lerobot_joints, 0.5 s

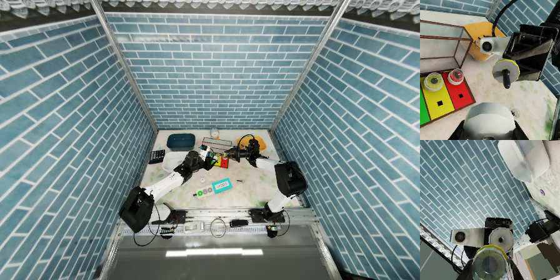R joints 13 100 51 34 -76 108, 335 -57 201, 1 100 -6, -54 -5 -84, 31. L joints -34 76 41 12 24 -24, 295 25 197, 48 -80 -36, -61 -60 51, 40. Camera -107 61 891, 63 -1 -77, -1 -100 1
{"right_j1.pos": 13.2, "right_j2.pos": 100.3, "right_j3.pos": 50.9, "right_j4.pos": 34.3, "right_j5.pos": -75.9, "right_j6.pos": 108.0, "right_grip.pos": 33, "left_j1.pos": -33.9, "left_j2.pos": 76.3, "left_j3.pos": 41.2, "left_j4.pos": 12.4, "left_j5.pos": 23.5, "left_j6.pos": -24.4, "left_grip.pos": 42}

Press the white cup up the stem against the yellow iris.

{"right_j1.pos": 13.2, "right_j2.pos": 100.4, "right_j3.pos": 50.9, "right_j4.pos": 34.3, "right_j5.pos": -75.9, "right_j6.pos": 108.0, "right_grip.pos": 21, "left_j1.pos": -34.3, "left_j2.pos": 76.4, "left_j3.pos": 41.1, "left_j4.pos": 18.7, "left_j5.pos": 24.4, "left_j6.pos": -25.0, "left_grip.pos": 32}
